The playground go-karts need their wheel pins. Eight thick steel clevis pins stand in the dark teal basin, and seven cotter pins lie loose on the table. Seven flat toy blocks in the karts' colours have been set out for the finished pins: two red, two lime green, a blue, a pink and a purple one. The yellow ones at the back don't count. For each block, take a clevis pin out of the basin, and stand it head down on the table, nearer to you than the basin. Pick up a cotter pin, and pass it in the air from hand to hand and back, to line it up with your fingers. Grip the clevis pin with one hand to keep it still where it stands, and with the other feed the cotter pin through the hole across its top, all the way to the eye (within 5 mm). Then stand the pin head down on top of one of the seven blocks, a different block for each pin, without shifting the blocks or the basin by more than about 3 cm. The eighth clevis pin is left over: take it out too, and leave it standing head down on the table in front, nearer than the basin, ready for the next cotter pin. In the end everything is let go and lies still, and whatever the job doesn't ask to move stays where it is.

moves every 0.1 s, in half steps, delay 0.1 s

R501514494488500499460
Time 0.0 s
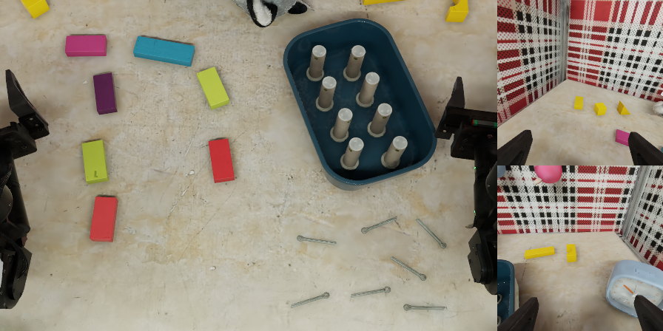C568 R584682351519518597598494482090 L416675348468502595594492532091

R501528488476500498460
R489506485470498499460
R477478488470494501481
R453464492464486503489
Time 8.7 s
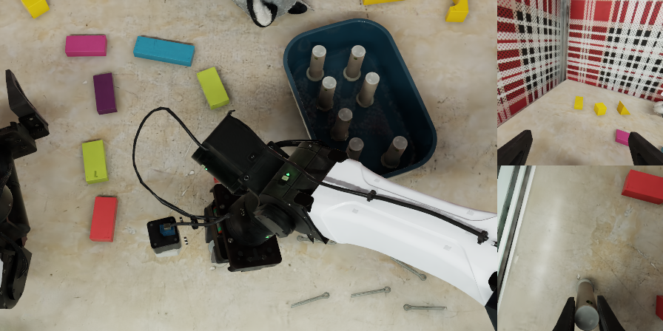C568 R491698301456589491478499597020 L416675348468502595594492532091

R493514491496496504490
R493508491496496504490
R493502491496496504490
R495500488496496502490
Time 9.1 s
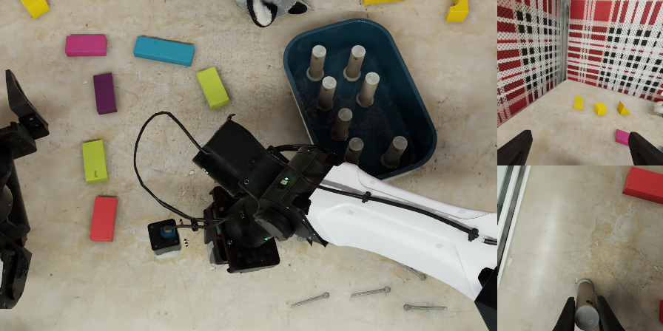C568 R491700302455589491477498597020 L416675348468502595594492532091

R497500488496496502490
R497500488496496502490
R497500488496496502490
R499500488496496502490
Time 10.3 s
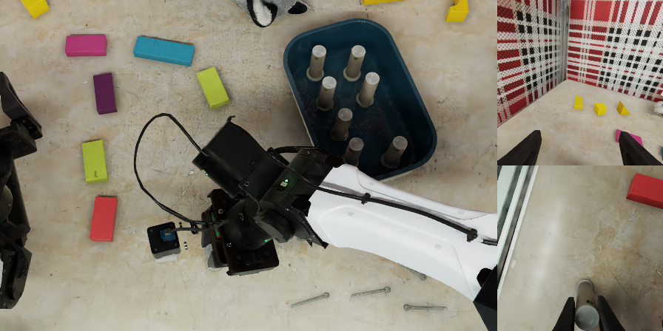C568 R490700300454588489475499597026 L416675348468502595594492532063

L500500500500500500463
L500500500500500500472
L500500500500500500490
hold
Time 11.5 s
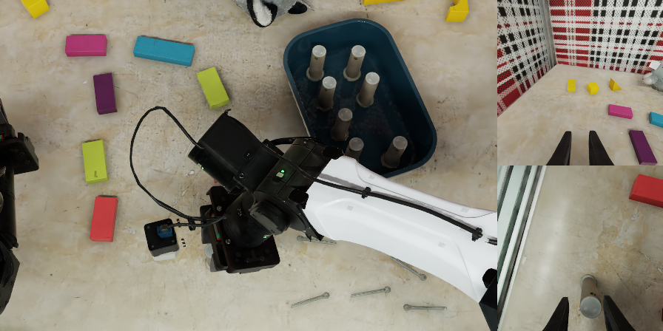C568 R491696300457589486475503597031 L421677344482520596598502518016

R598476478516502471500 L576504427432574502500
R622502468519500460500 L582510421429578496500
R633530459518498452500 L587528414429580486500
R629542457518496452500 L589528410432580480500
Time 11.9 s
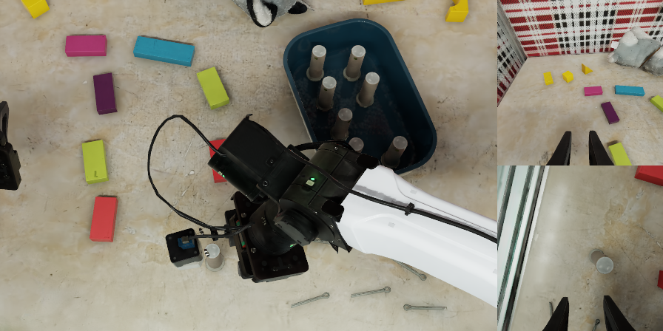C568 R502692296467594492475500597031 L428669337511541591599505486016

R613550464517496458500 L589522410443578467500
R600554470513496467500 L587514412450574458500
R579546481510498477500 L585506417460568449500
R559536489509500485500 L586494421467564441500
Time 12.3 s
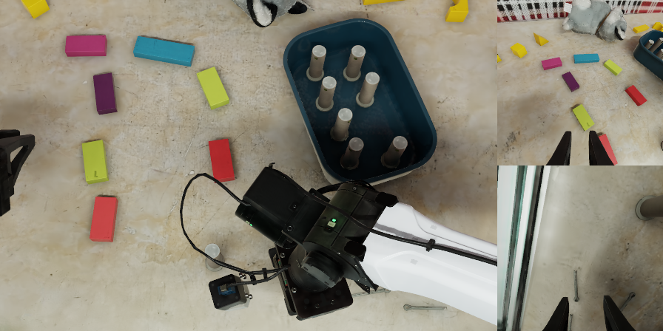C568 R518701288487599494472502596031 L437671327544559568589484457016

R532516501510500495500 L578486427477554436500
R517504507510500499500 L571480434482546431500
R509498509510500501500 L561482441487534435500
R509498509508500501500 L554488445489526439500
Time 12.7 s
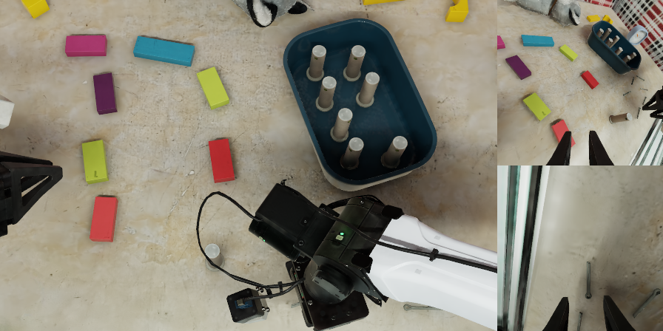C568 R523704287491599495472503596031 L446672318572552546569454443016

R511498507508500499500 L542494454492518451500
R512498505506500499500 L531496463493512460500
R510498503 L520488478498508474500
R506498503 L513486485498504482500
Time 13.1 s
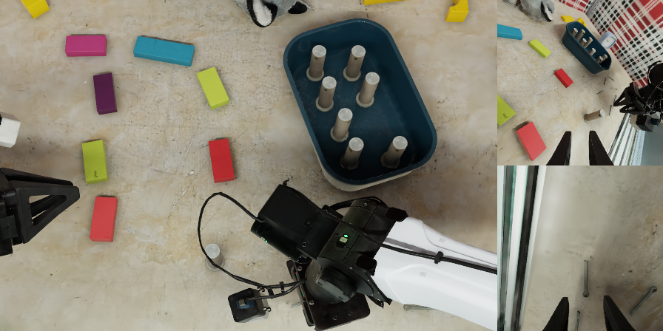C568 R523704287491600497472500596031 L451673313584538538554439441016

L509488489499504486500
L507490491499502488500
L507492491499502488500
L507492491497502488500
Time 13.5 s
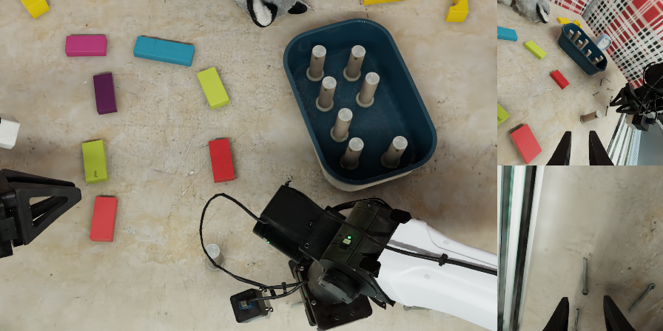C568 R523704288491600498471499596031 L452673312586536537552438441016

L505494494497502490500
L504494496499500494500
L502498496
hold
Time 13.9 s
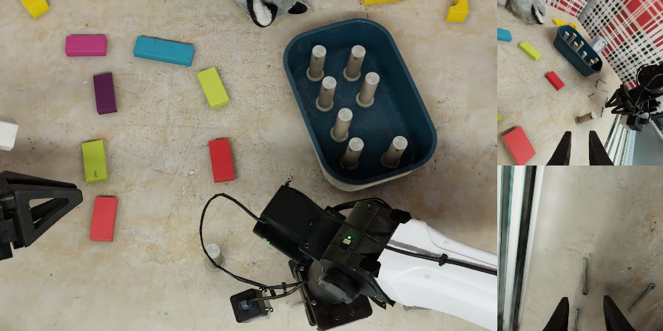C568 R523704288491600498471499596031 L453672311587532536549436441016

hold
hold
hold
hold
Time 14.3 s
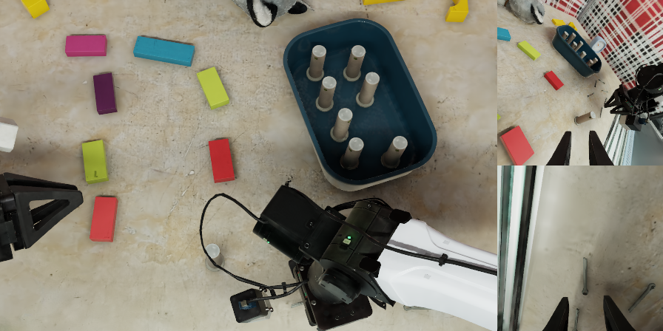C568 R523704288491600498471499596031 L453672311587532537548435441016

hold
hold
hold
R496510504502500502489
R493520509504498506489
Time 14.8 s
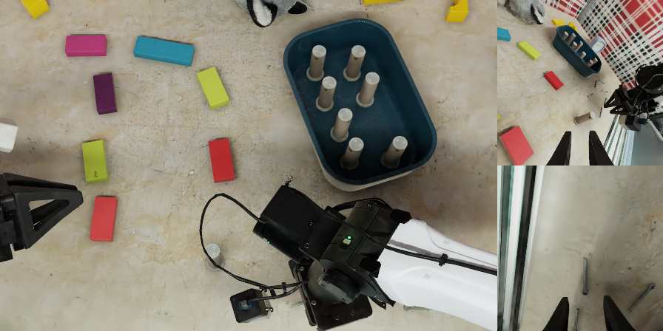C568 R523704288491600498471499596030 L453672311587532537548435441016

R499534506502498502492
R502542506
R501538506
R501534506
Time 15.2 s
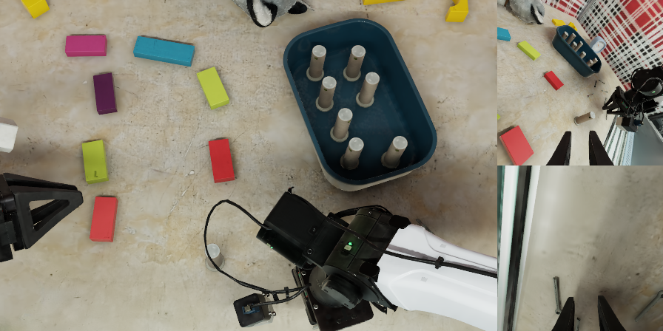C568 R524708287490600498470499596021 L453672311587532537548435441016

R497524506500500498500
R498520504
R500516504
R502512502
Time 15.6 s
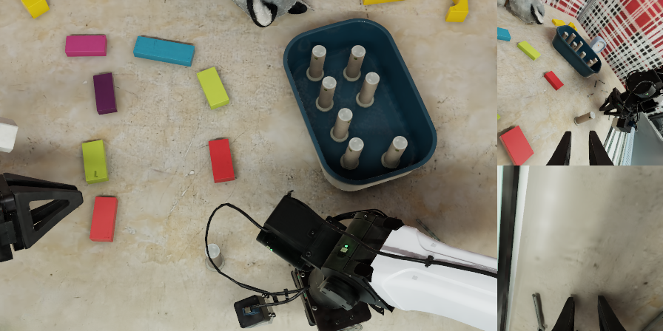C568 R524711287490600499470498595021 L453672311587532537548435441016

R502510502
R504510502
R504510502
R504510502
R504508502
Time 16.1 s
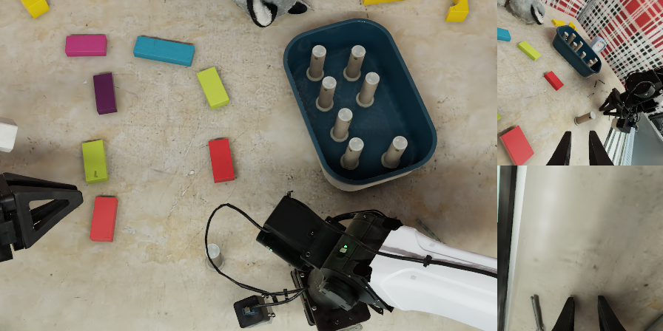C568 R524712287490600498470499595021 L453672311587532537548436441016

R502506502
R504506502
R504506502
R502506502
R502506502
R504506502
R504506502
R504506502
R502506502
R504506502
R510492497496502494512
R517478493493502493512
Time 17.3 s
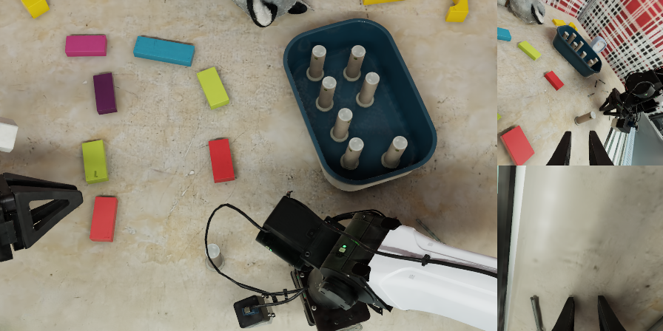C568 R524712288490600498470499595023 L453672311587532537549436441016

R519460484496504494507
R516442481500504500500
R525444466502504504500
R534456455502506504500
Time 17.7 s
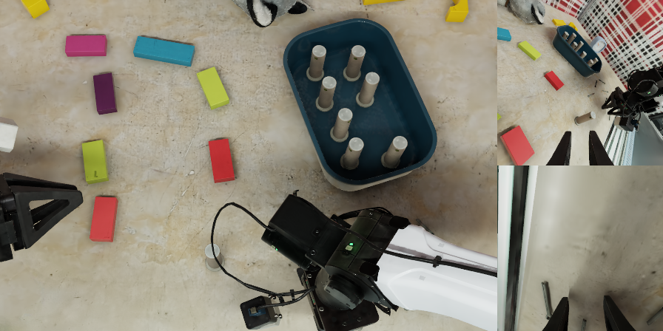C568 R527708286492600497471500596032 L453672311587532537549436441016

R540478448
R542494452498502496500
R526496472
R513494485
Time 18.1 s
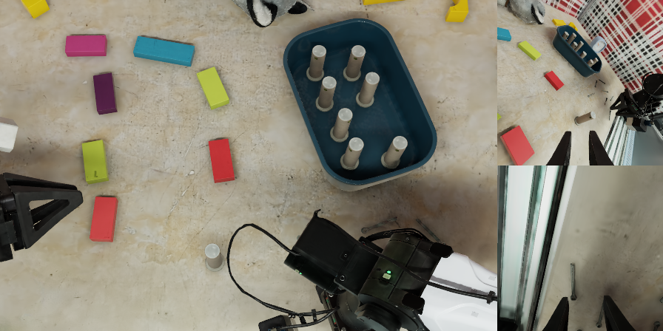C568 R532705280490600498472499596032 L453672311587532537549436441016

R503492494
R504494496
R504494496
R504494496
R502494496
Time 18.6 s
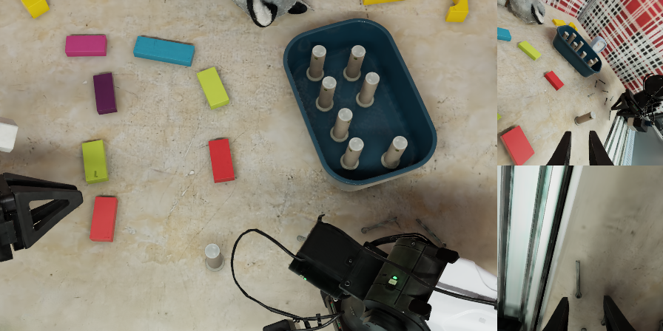C568 R532705279490600498472499596032 L453672311587532537549436441016

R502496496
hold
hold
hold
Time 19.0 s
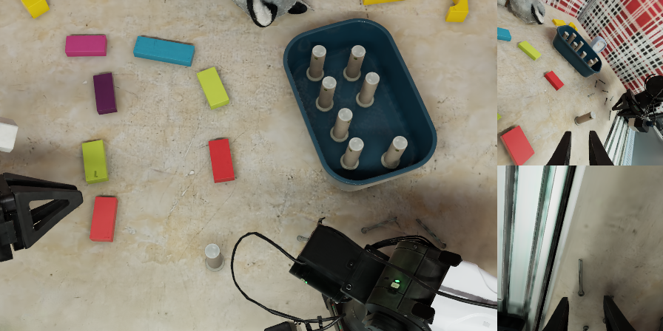C568 R533704278491600498473499596032 L453672311587532537549436441016

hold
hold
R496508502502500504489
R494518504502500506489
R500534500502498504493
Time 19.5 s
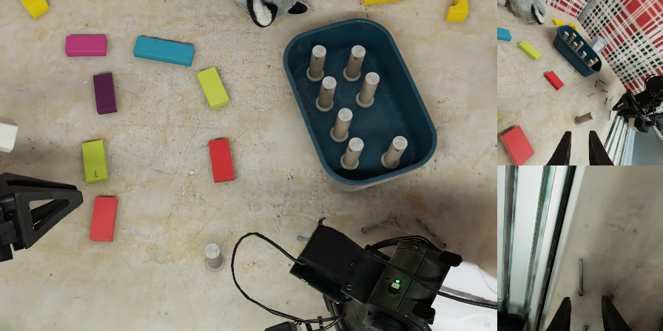C568 R533704278491600498473499596025 L453672311587532537549436441016

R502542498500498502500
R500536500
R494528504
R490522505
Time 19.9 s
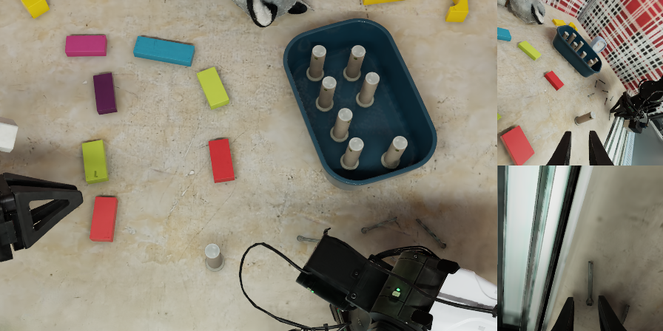C568 R535710277492600498473500596022 L453672311587532537549436441016

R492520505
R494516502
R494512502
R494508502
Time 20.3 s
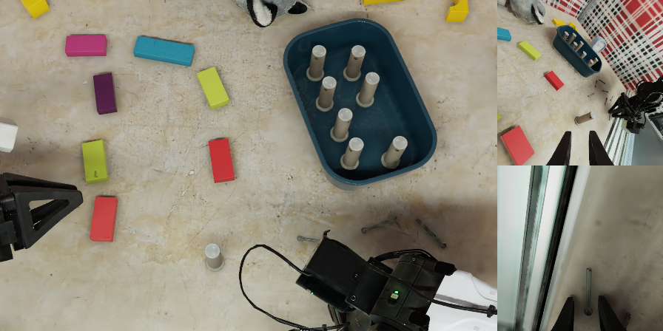C568 R535711277491600498473499596022 L453672311587532537549436441016

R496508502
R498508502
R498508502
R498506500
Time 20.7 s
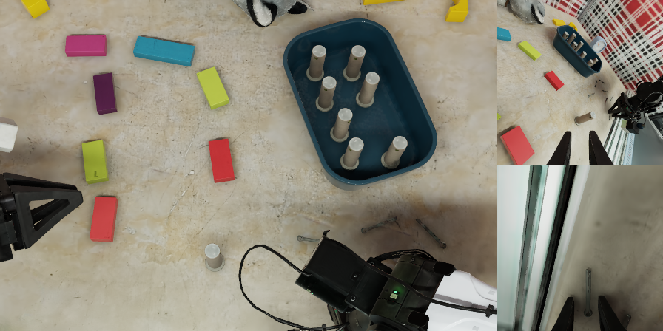C568 R535712277491600498473499596022 L453672311587532537549436441016

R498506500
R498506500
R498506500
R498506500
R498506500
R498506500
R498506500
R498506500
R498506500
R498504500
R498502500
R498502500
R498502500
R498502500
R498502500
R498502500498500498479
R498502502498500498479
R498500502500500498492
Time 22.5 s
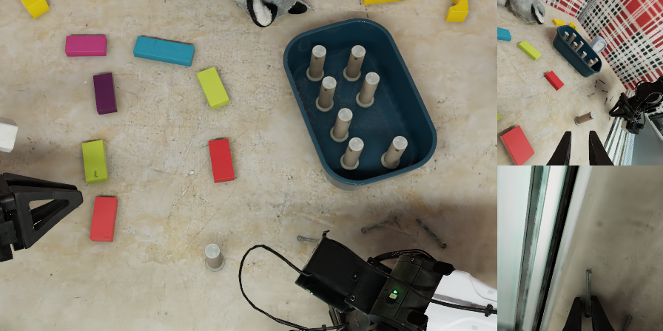C568 R535712277491600498472500596006 L453672311587532537549436441016

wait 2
R498500504
R510490497498498494498
R521478490495498490498
R512446497504494498498
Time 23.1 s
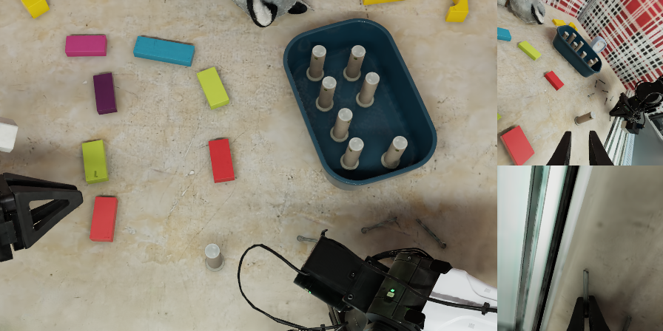C568 R535712277492600497472501596003 L453672311587532537549436441016

R502416506510488505498
R472384528528480524498
R456370544539472535498
R445386563547468538498 L503500512498494500500
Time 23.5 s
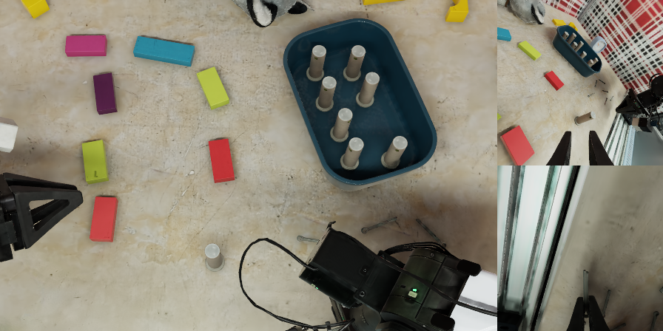C568 R533700279485599504467491594003 L453672311587532537549436441016

R436404578553468538498 L506500524496488500500
R431424590559470535498 L530502520496482502500
R422428603565472537498 L551504512498478504500
R417424609570474540498 L586502497504480500500
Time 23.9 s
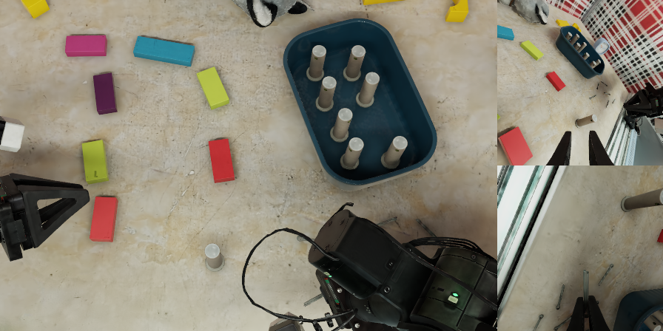C568 R525689288468592522457465583003 L456673311586534539551435444016

R419426609572478540498 L604494493510478495500
R426436605565484533498 L623486484511484489500
R428442604560490527498 L633476481511488483500
R429450584548494522498 L616480498505488484500
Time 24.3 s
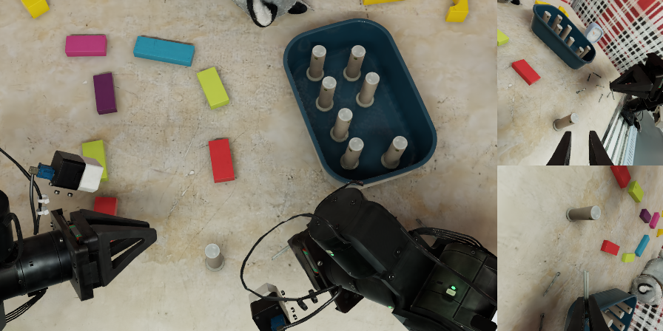C568 R515683302453578542455438564003 L477677300588534534548438438016

R429456562538498517498 L598494516499486488500
R438458529527498516498 L560496541499480492500
R445458509519496514498 L540486545505482492500
R456450506515498517498 L523464540511484489500
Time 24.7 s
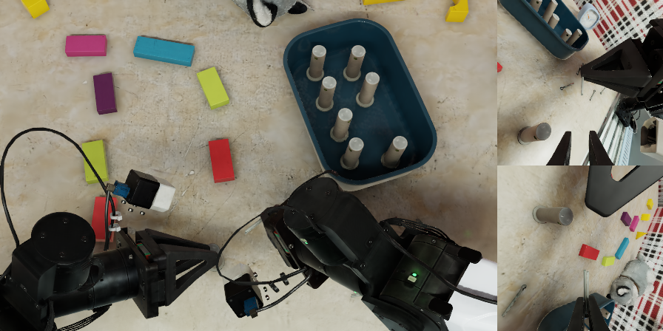C568 R507684308450571549454430554003 L491684296587539530549435442016

R469450513513500517498 L517452533515488487500
R479454518511502515498 L514454525513492487500
R481458516509502513498 L514458521511494489500
R483460515509502513498 L514460519509496489500
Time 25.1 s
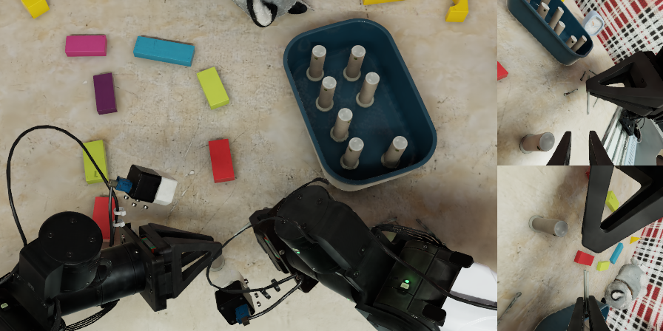C568 R505683308448569550454428552003 L492684299586538534551435443016

R483460515509502513498 L513464517509496491500
R485464513509502511498 L511468515507498491500
R491474509507502507498 L507480509506498496500
R496484504502502506498 L502492504
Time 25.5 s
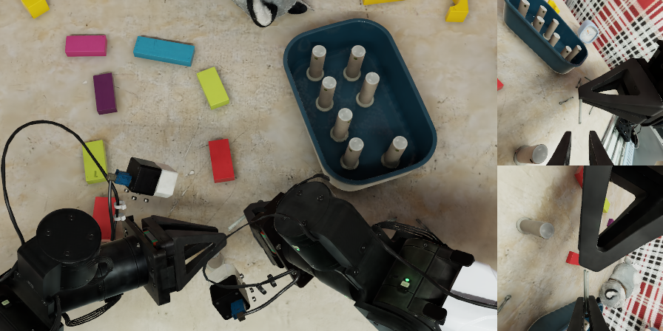C568 R503679309446566552457425550003 L493679301587533536549435441016

R498492500
R500494498
R500496498
R500496498
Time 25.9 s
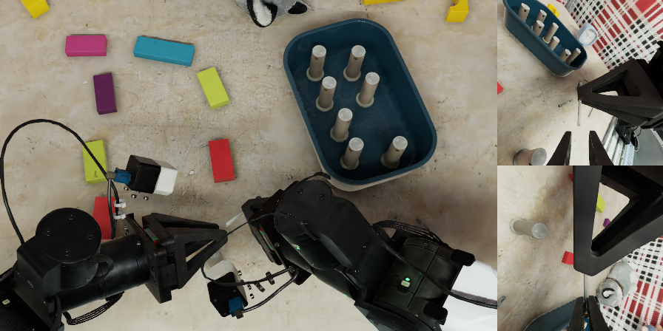C568 R502678310445564553459424549003 L494679301587532537549436441016

hold
hold
hold
hold
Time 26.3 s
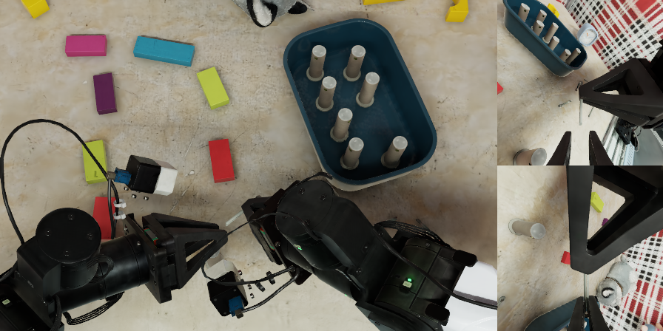C568 R502677310445564553459423550003 L494679301587532537549436441016

L504496504500500498500
L511492509502500498500
L519494516
L526498522500500500500
L524500520
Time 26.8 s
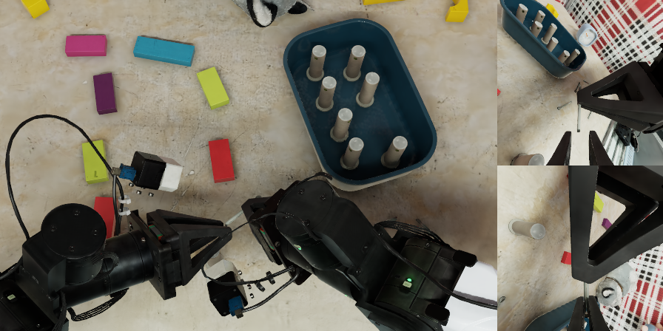C568 R502677310445564553460423550003 L495679302587533536549436441016

L519500516
L511498509
L504498506
L502494506
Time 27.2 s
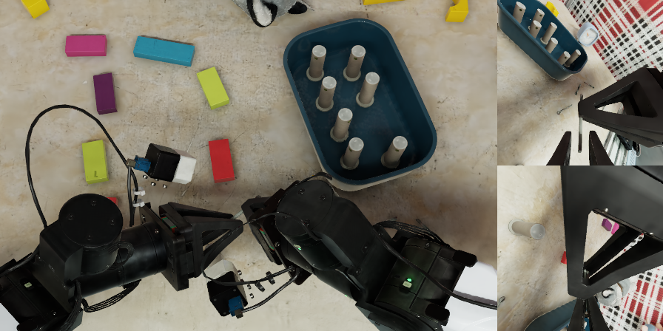C568 R502677310445564553460423550003 L498679304587534536549436441016

L500496504
L500498504
hold
hold
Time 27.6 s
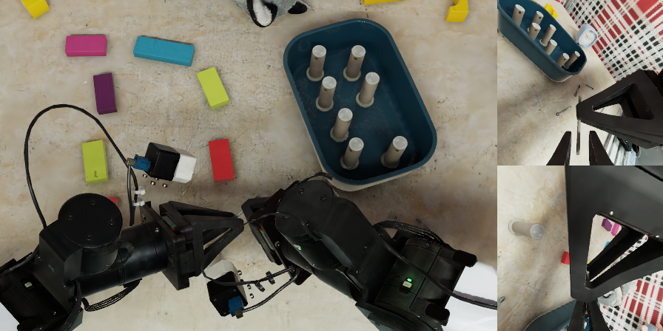C568 R502677310445564553460423550003 L498678305587533536549436441016

L500502502498500500484
L500502502498500500484
hold
hold
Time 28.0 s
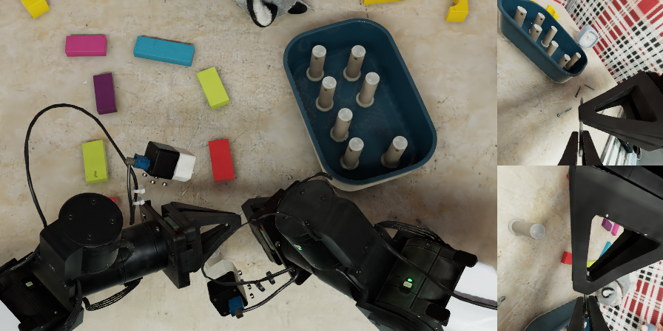C568 R502677310445564553460423550003 L498679305587533537549436441003

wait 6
R500500500502500498514
R500502500502500498514
R500500500502500500511
L498504498
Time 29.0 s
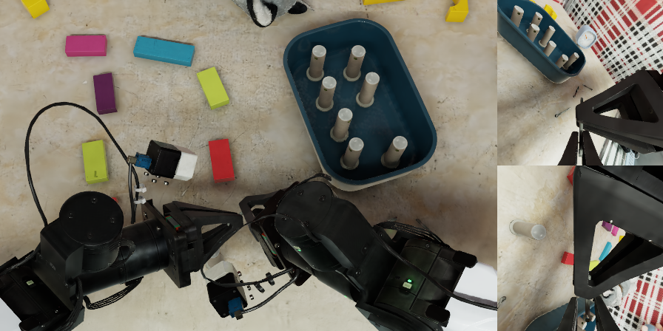C568 R502677309445564553459423550015 L499678305588532536548435441003

L496506498
L496506498
R509500491494496501500 L496506498
R517500483490492501500 L496506498
R528486474477492516500 L496506500
R536476469466490531500 L496506500
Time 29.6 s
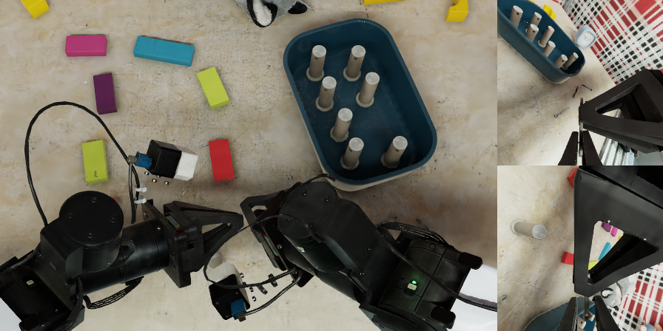C568 R503676309443563552460423549015 L499678305588532536548435441003

R542488472446494549500 L497512492509510509498
R542506470427496560500 L501520486519522516498
R534528469413494565500 L503524484534538525498
R523526466410490572500 L507526485547550530498
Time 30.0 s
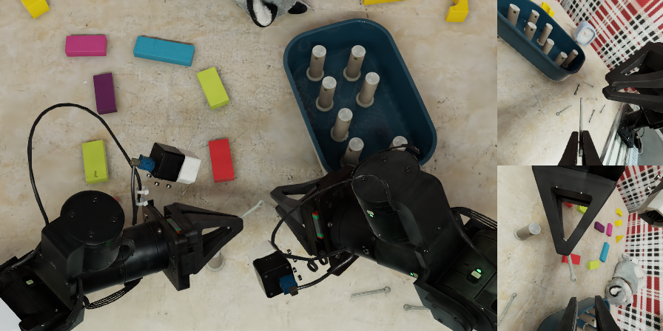C568 R512672310430558543480427566015 L499679304588534533548440436003

R515516469414484575500 L511524493559562531498
R512506473416482579500 L516520497569574528498
R510512481422482575500 L514520503570576522498
R511518485426484570500 L514522503567578514498
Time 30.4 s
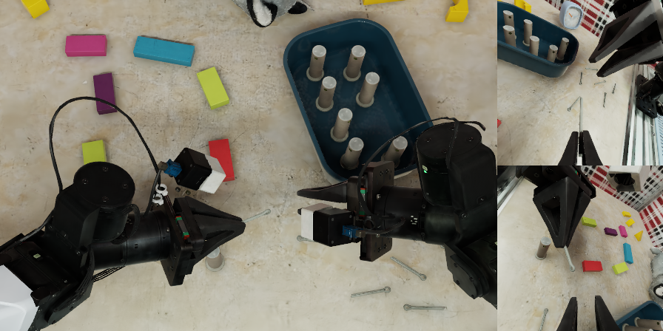C568 R518677311414545525503456590015 L500683305589541520535466413003

R496528480435482558500 L512520499557568507498
R484534477442482547500 L510518497546558502498
R473524470459482534500 L507512493532544499498
R473514470474486522500 L506508496522532496498
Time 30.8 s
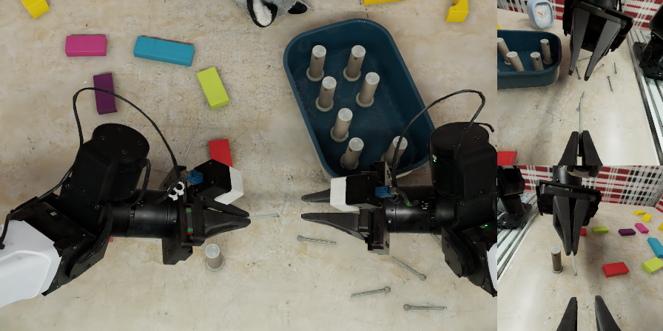C568 R519686311405528511508490599015 L501687308590544505509492401003

R480496474487488515500 L503502494512522497498
R488494479493490511500 L503500494506514498498
R498500482491494507500 L503498494502510498498
R500506482490494505500 L504498496498508498498
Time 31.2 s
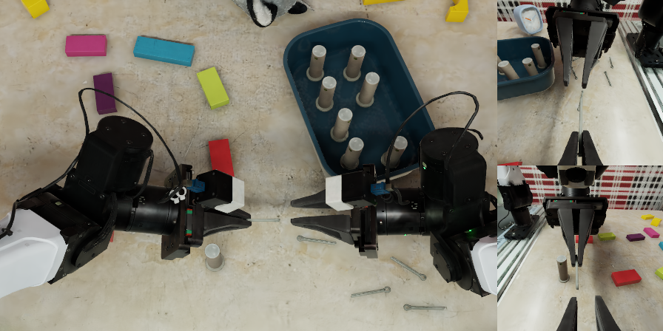C568 R516685310403522507506494600015 L501688308590543500500500400003

R500510480488494503500 L502498496498506498498
R502514480488494501500 L502498496496506498498
R502512482490494501500
R501508488492496501500
